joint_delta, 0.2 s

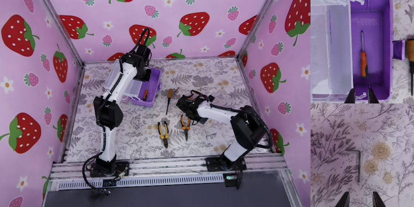R joints 40 93 55 -52 38 86, 268 -220 65, 38 -48 -79, -74 -67 5, 29. L joints -25 123 128 -74 -4 -7, 446 110 188, 35 -8 -93, -29 -96 -3, 15. Camera -166 48 971, 50 0 -87, -4 -100 -3

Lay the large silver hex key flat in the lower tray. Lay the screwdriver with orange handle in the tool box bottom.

R507507497506538531501 L409538534532447388499
